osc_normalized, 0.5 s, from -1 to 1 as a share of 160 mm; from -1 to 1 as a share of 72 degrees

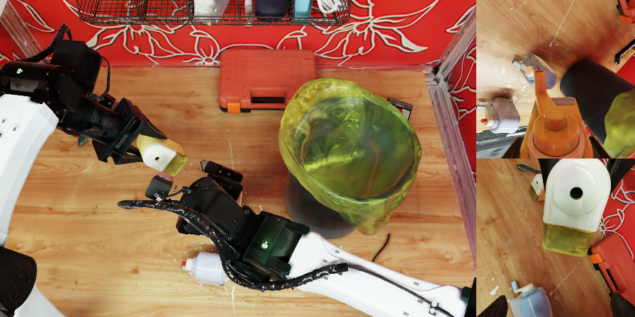R 278 69 227, 70 45 -55, 71 -43 56, 81. L 349 156 243, 7 -59 -80, 57 -64 52, 45. Camera 12 -24 838, 46 3 -89, 2 -100 -2

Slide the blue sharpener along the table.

[-0.068, -0.372, -0.512, -0.182, 0.449, 0.164, -0.76, 0.582, 0.244, -0.553, 0.343, -0.131, -0.292, 1.00]
